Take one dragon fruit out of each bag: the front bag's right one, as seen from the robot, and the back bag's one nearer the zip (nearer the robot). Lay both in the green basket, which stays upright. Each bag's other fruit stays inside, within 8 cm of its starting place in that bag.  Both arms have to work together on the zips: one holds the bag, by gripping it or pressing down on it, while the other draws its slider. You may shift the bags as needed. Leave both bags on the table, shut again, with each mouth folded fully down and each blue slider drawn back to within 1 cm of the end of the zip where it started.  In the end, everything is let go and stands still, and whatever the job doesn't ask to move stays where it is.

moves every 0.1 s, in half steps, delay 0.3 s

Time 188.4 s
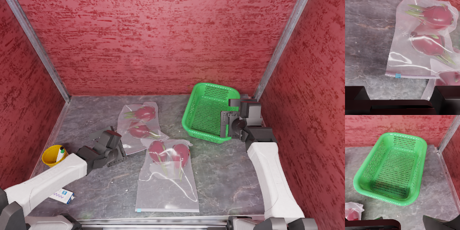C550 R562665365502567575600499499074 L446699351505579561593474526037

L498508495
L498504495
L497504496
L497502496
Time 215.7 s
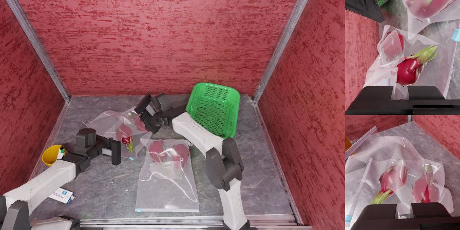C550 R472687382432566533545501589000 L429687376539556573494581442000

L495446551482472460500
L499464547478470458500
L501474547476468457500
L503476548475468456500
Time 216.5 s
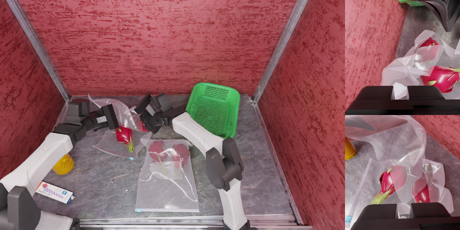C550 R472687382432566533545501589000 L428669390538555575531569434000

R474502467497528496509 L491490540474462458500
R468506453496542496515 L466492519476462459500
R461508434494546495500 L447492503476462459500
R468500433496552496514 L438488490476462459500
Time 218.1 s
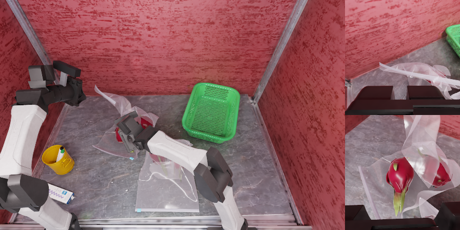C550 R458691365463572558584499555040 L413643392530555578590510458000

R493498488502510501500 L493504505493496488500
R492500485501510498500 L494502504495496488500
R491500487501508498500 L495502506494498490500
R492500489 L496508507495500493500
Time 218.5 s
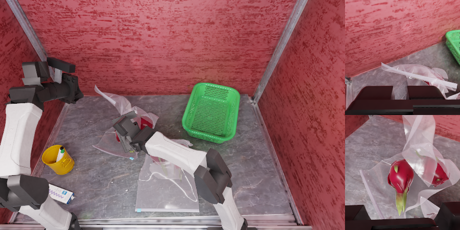C550 R457689364465571561586500550040 L411640391530554578592505461000

R495502491 L497512510495500493500
R497502492 L497518510494500495500
R497502492 L497518510496500496500
R497502492 L497518510496500496500
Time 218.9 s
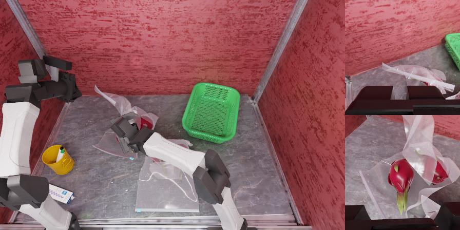C550 R456688363467571562588500548040 L411638390530554579593503462000

R498502495 L496518507496500496500
L496516507
L499514506
L501508503
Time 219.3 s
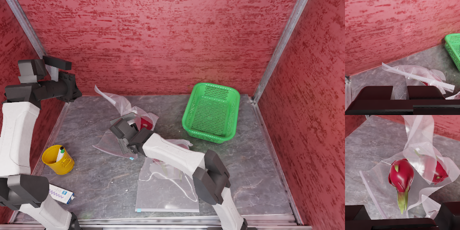C550 R456688362468571563588499547040 L411638391531554578593502462000

L502504501
L500504500
L500504500
L500504500
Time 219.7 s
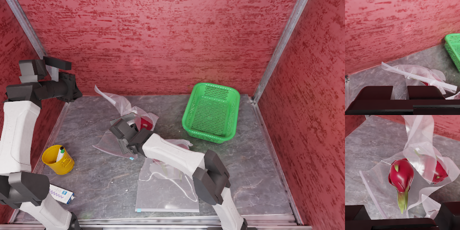C550 R456688362468571563588499547040 L411639391532555578593500462000

L500506500
L500504500
L498506499
L499504497
L501504498
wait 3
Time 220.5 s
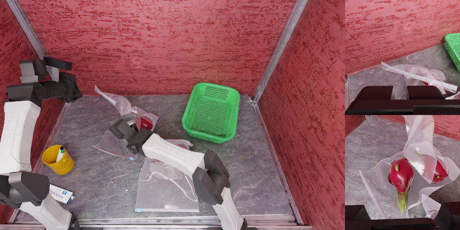C550 R456689362468571563588499547040 L411640392532555577593500462000

R490512524498498495500
R478524549499496488500
R474530563499496488500
R478538567500494487500
R483538574500494487500
R487524563501494489500
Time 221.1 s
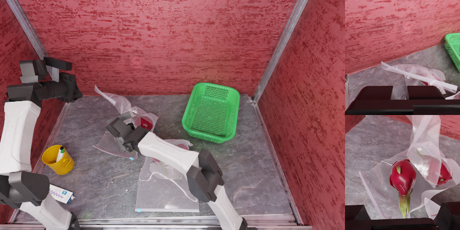C550 R451692366471574561588495548040 L411640392532555577593500462000

R493534537503494495500
R498540517
R502542510
R515548501496496496500
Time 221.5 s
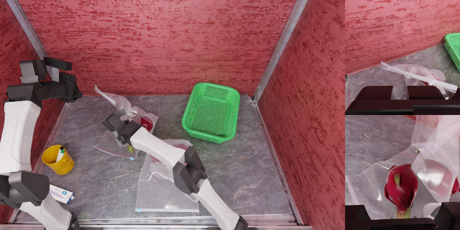C550 R449699374475576560587490548040 L411640392532555577593500462000

R513534502
R508528502
R511520501
R510516503
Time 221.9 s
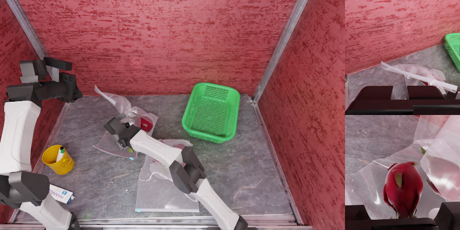C550 R448706376475575561587490549040 L411640392532555577593500462000

R510516503
R510518503
R511520501
R511520501
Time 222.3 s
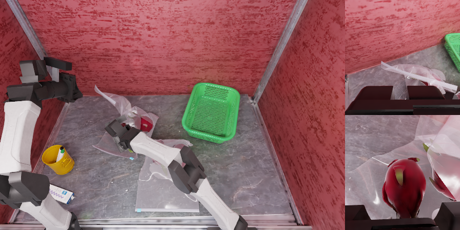C550 R448710375475575561586490549040 L411640392532555577593500462000

R511514501
R510508503
R510506503
R510504503
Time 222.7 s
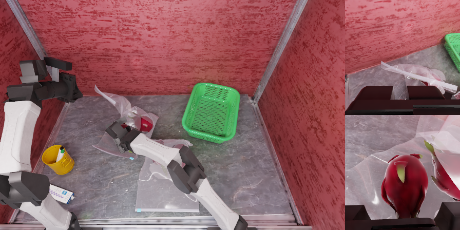C550 R448712375475575561586490549040 L411640392532555577593500462000

R510502503
R510500503
R506492505
R502486505
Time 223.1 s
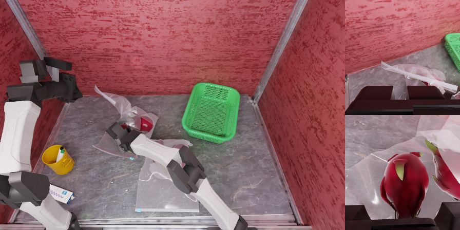C550 R448714375475576560586489550040 L411640392531555577593500463000

R499486502
R498486499
R498486499
R498486499
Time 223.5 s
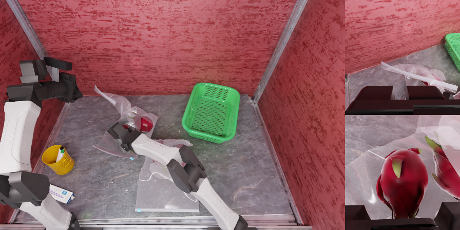C550 R449715376475577559586489551040 L411640392531555577593500463000

R498486499
R498486499
R497488501
R498490499
R498496499
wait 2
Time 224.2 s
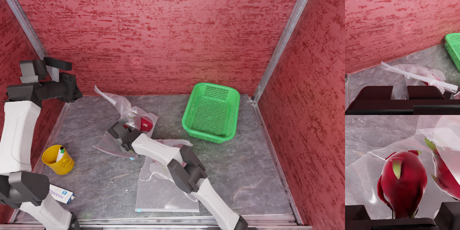C550 R449714376474576559586490551040 L411640392531555577593500463000

hold
R500500500500502500460
R500500500500502500460
R500500500502502501476
R499500502502502501487
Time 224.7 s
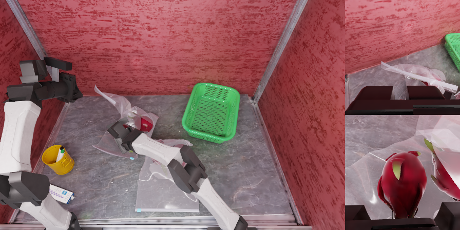C550 R449713376474576560586490551033 L411640392531555577593500463000

R502500501500502500488
R502500501500502500488
hold
hold
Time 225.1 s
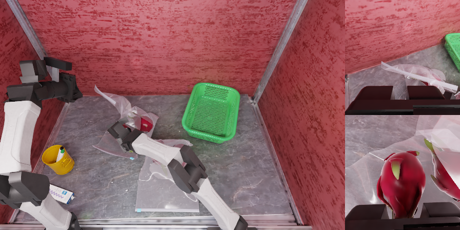C550 R449713376474576560586490550013 L411640392531555577593500463000

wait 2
R501482503
R501464503
R499446502
R490432506504500504490
R485418499507504512490
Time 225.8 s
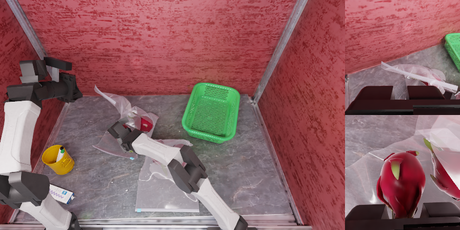C550 R450713375476577559586489550013 L411640392531555577593500463000

R486410488507508517490
R496406471507514521490
R502404456507518526490
R499428457505514521490
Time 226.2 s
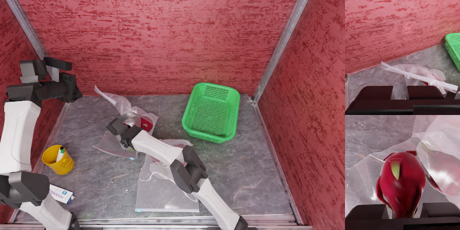C550 R451707374476577559587489549013 L411640392531555577593500463000

R516450459505502513490 L519492520503500499500
R536470462504490506490 L540484542506500496500
R557478457502484501490 L554474562511500496500
R537478469502484501490 L546482556506500496500
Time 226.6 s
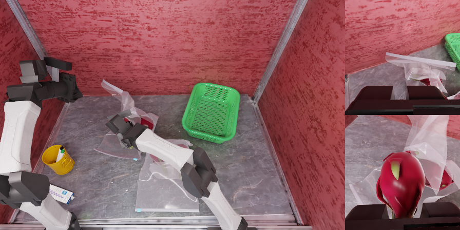C550 R452692369472572563591498542013 L411640392531555577593500463000

R537470474502478501490 L542500559504498496500
R549472477504476502490 L542506568504496496500
R567476473503472499490 L555506578506498496500
R546482483503476499490 L542508561
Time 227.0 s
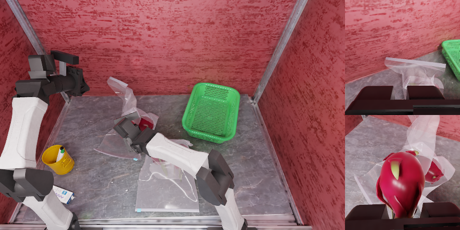C550 R460686362466570564588500547013 L419636398533550580592500461000

R545482495503482499490 L535522551502498496500
R552488503501486498490 L532530549
R567496504497490496490 L537538547501498498500
R571494519499494497490 L535568533493498501500
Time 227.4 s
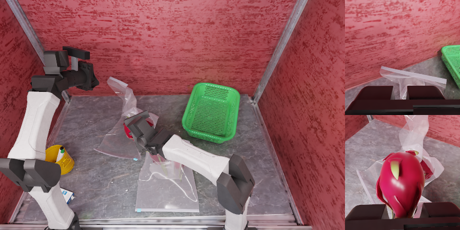C550 R470681360462568563585500552013 L425636406534547581592500461000

R569494527499496497490 L528590520487498500500
R569500532497498496490 L518596509483498503500
R548506519496496496490 L511562501490498502500
R548510519496496496490 L513542497495500502500
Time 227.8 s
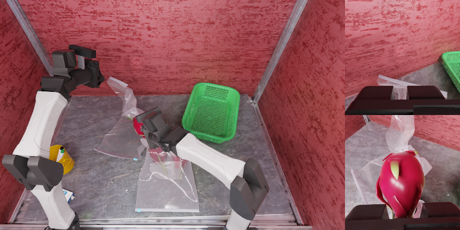C550 R483678363462567564586500551013 L431640412534544583592501462000

R555508525496496496490 L517536493
R565506530496498496490 L519538489497500501500
R553506524 L517524488
R548506524497496496490 L516526490499500502500
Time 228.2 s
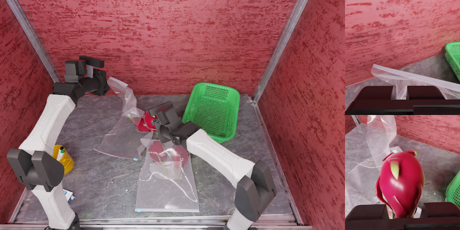C550 R492677368465568565588500548013 L432651412533549581593499463000

R553508528496496498490 L516528490499500502500
R560510532495496497490 L518536486
R549510527 L514526489
R544508528496500498490 L507520481495500502500
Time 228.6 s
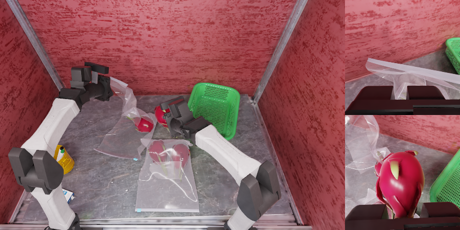C550 R503676374468568566590500544013 L434659411532551580593500463000

R547506536496504498490 L501512476495500502500
R554506544496506500490 L500510469496500503500
R543504544496506498490 L502506474
R540506551498506499490 L499506470496502504500
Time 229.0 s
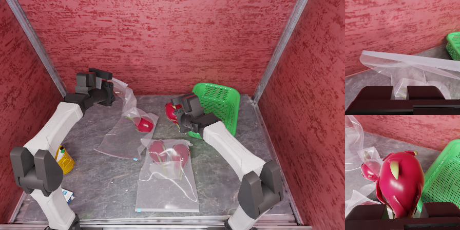C550 R513676379472569566592500539013 L435665409532553578593499463000

R541516556495506497490 L498508468494502504500
R550524562492508498490 L494510462491502505500
R542522554493506496490 L496506471496502504500
R541520553495506497490 L498508472
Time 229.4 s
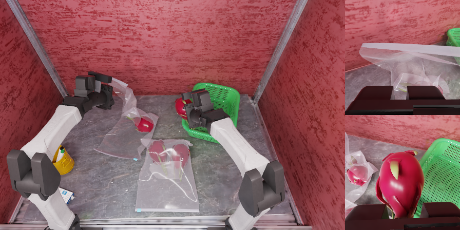C550 R523675384477569569595500532013 L434667405531556577593499463000

R545518558496508498490 L497516470
R552520566496510500490 L499518466
R545522553494508499490 L501512476
R543532553492510498490 L502514474
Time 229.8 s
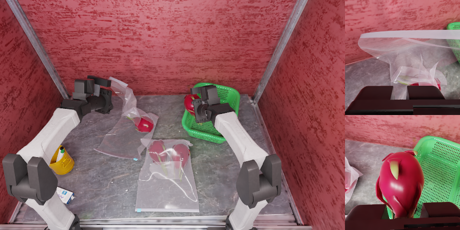C550 R532676391483571569597500523013 L433669400530559575593498463000

R544538555492512498490 L503518470
R543540557494512499490 L503522466
R540566546481508497490 L509526469
R531588537470504497490 L512530470
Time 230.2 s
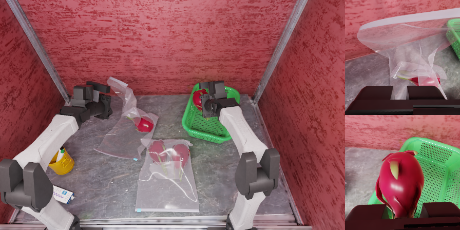C550 R541677398490571569599500515013 L433673395530559575593499464000

R517592533469500496490 L513530473
R507600526470498497490 L515532474
R502602519472498497490 L514532476
R501596516476496499490 L514530476
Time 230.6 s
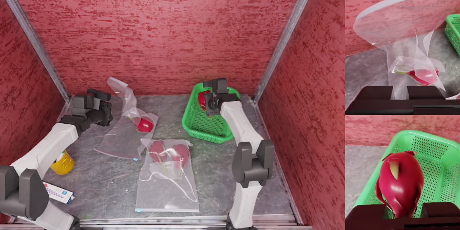C550 R547684403494578562600500509013 L433678390530559575593499463000

R502592514483496498490 L520536477
R502586514489498499490 L523538480
R501572512494498499490 L520534481
R502566501491498500490 L514532485
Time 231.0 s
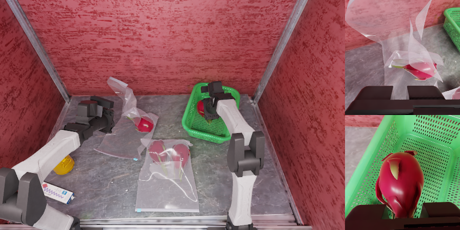C550 R548697404496586551600500509013 L435683386530559575593500462000

R503562495487496498490 L512524490
R502554496489496499490 L513522491
R503550499489498499490 L511518492
R503550499489496499490 L508518493
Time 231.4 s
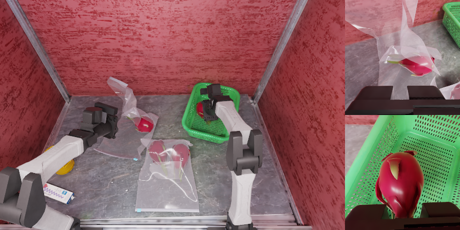C550 R548701405496585552600500509013 L438690384530559575593500462000

R502550501489496499490 L506516496
R502544501491498500490 L508518497
R502526501 L508520497
R499504502 L509522495
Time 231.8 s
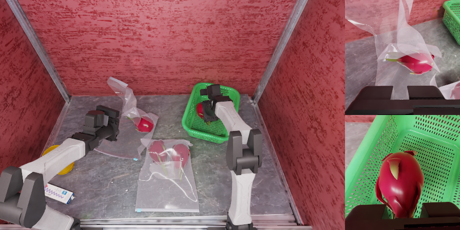C550 R548703405496586551600500509013 L439693383530559575593500462000

R496496503 L506518496
R497496501 L506516496
R497496501 L505514498
R497496501 L505514498
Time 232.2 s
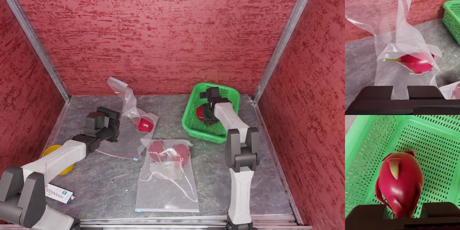C550 R549708405496588547600499509013 L439694383530558576593501463000

L505514498
L505514498
L504512497
L503512499
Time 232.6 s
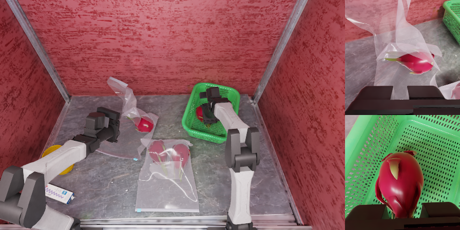C550 R548708405495588548600500510013 L439694382530558576593501463000

L500512500
L500510500
L500508500
hold
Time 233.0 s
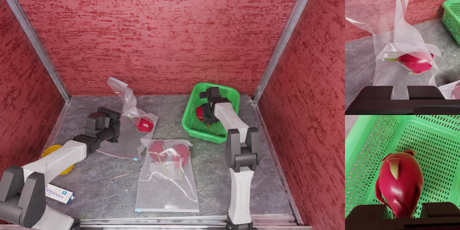C550 R548708405495588548600500510013 L440694382531558576593501462000

hold
hold
hold
hold
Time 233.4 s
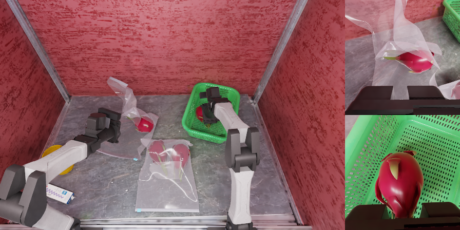C550 R548708405495588548600500510013 L440696382530559575593500462000

hold
R500498500501500498514 L499470502498498499500
R500496500501500498509 L500440504
R500498500500500500508 L502404514
R502498501500500500515 L505368531515496496500
R500498500501500498523 L504360529517496497500
R500498500501500498507 L500360522515496496500
R501470494 L500344522515496496500
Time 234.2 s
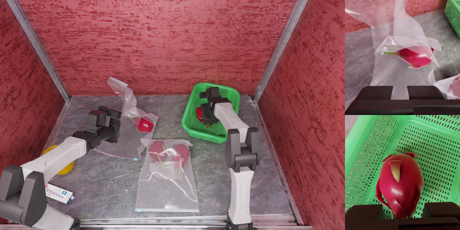C550 R548708405495588548600500510026 L439693380529565570593499463000

R503442486 L500330527518494495500
R503406479509500500500 L500322536523496494500
R504376482521500502500 L499332538521496493500
R497350474537500502500 L498350541519498494500
